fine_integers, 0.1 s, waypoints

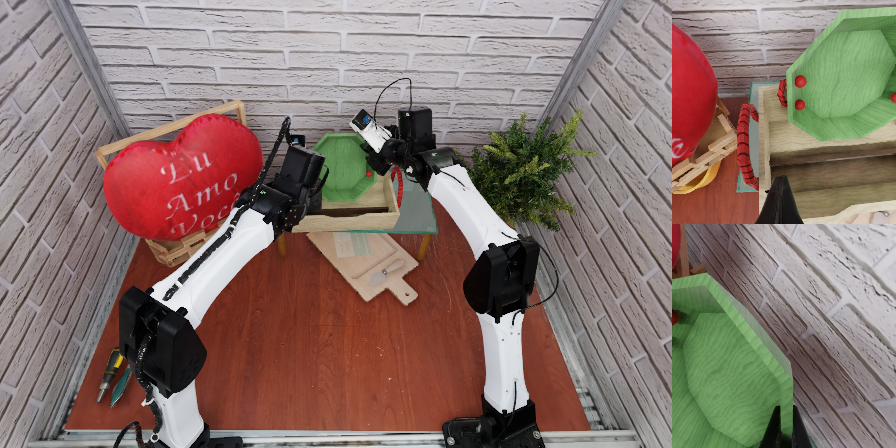R 597 -85 292, 76 47 -44, 64 -64 43, 6. L 462 78 288, 81 -6 -58, -8 -100 -1, 0. Camera -129 61 883, 63 -7 -77, -7 -100 4
59741,-8466,29171,-22837,-13264,-16444,588,46206,7834,28826,27605,-1113,14285,0

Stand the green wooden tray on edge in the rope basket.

60302,-8382,27019,-22982,-13184,-15734,0,46176,7811,28895,27601,-1063,14283,0
